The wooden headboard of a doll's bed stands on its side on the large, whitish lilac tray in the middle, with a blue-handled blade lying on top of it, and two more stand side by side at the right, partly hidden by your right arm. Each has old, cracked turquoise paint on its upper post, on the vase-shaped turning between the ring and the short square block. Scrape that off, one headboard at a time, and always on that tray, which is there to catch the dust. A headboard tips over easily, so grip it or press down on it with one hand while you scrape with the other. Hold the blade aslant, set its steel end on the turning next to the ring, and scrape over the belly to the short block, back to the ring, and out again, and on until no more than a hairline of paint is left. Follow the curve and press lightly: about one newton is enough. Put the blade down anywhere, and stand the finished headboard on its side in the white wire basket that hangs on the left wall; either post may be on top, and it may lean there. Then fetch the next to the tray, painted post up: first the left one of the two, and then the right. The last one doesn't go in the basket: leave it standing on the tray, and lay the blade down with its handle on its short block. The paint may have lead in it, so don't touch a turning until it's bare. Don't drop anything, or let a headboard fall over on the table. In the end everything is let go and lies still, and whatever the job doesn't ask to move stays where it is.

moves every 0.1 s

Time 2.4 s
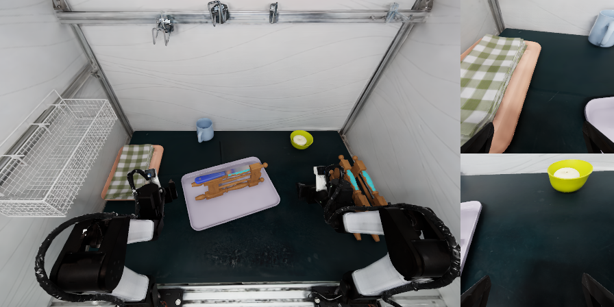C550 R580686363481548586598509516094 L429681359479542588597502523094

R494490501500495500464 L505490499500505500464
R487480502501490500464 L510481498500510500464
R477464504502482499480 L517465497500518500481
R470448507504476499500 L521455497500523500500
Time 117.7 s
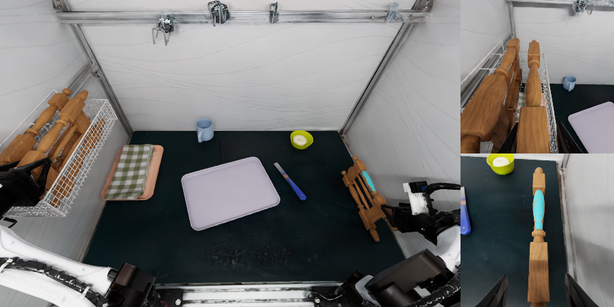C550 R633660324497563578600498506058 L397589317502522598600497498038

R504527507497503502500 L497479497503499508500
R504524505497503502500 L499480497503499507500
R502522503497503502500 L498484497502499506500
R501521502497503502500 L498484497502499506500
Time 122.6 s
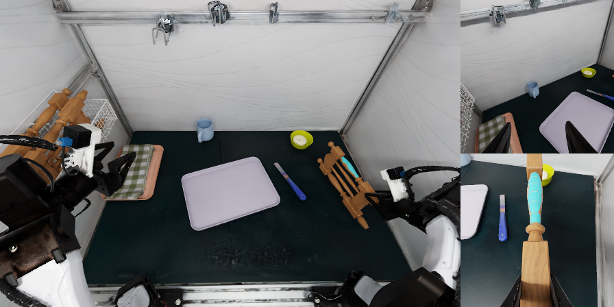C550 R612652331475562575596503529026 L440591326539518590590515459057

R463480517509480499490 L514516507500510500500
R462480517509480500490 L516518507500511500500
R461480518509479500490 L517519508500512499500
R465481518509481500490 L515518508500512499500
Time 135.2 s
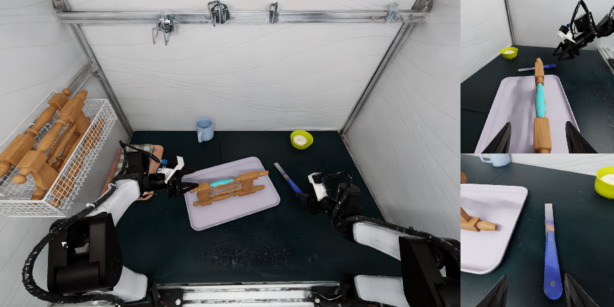C550 R571682350458548577588504546057 L471651345594522526526503403057

R515501510511506499500 L501509497
R513502507509505499500 L501509497
R510500506509504499500 L501508497
R509498506508503499500 L501509496
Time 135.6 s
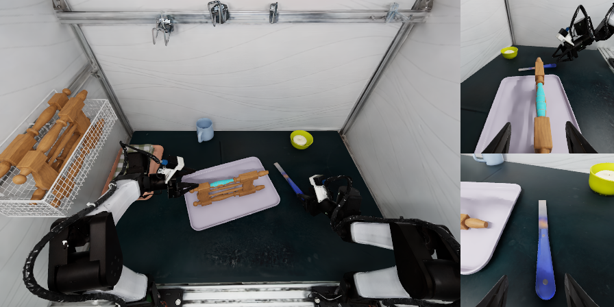C550 R574686351459547579590503544057 L471652345594522526526503403057

R508498505508503499500 L501508496497499499500
R508499503507503499500 L501508496497499499500
R507500502507502499500 L501507497
R507499502507502499500 L501505497
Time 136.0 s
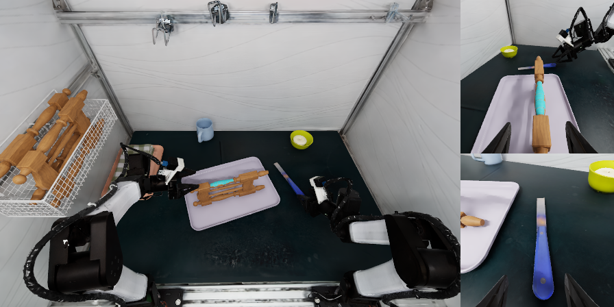C550 R574688352459546579590504544057 L471653345594522526527501404057

R507496503507502498500 L501504498
R506493503507503498500 L501502498
R505492503506503498500
R505493502506503498500
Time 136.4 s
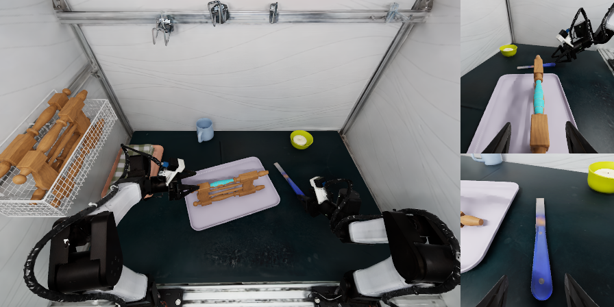C550 R575688352459545580590503544057 L471654344594522526527500404057

R506494502505503499500
R506494503505503499500
R505494504504503499500
R504496503503502499500
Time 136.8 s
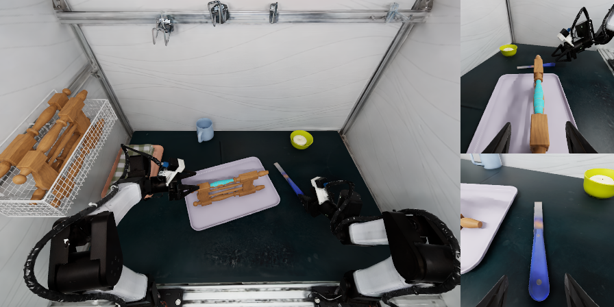C550 R575687352461542582590500543057 L471654344594522526527499404057

R503498501
hold
hold
hold
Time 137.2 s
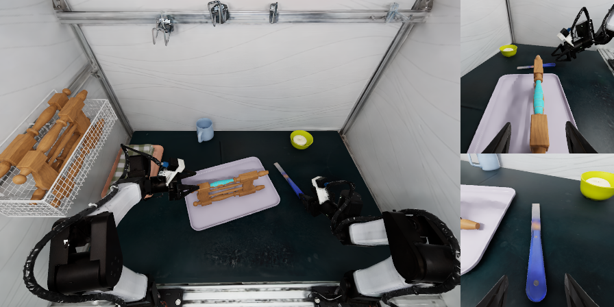C550 R576686352462541583591500542057 L471654344594522526527500404057

hold
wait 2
R497508504 L504510500
R495515508 L508519501
R496514508 L508517502
